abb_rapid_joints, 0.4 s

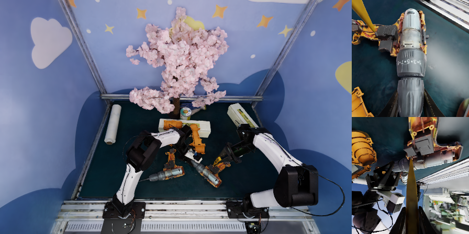R joints 4 83 60 -74 -46 69, 203 -171 148, -14 72 -68, -94 -31 -12, 17. L joints -39 125 86 -45 45 92, 238 -52 30, -42 -57 -71, -74 66 -10, 36. Camera -124 64 882, 64 -1 -77, 0 -100 1
T_ROB_R: MoveAbsJ [4.1,83.0,60.4,-74.0,-46.3,69.1], vmax, fine, tool0;
T_ROB_R: g_MoveTo 16.6;
T_ROB_L: MoveAbsJ [-39.1,124.9,85.6,-45.2,44.7,91.9], vmax, fine, tool0;
T_ROB_L: g_MoveTo 35.7;

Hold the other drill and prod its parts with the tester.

T_ROB_R: MoveAbsJ [-8.6,88.5,61.3,-81.3,-42.7,52.3], vmax, fine, tool0;
T_ROB_R: g_MoveTo 0.0;
T_ROB_L: g_MoveTo 27.5;
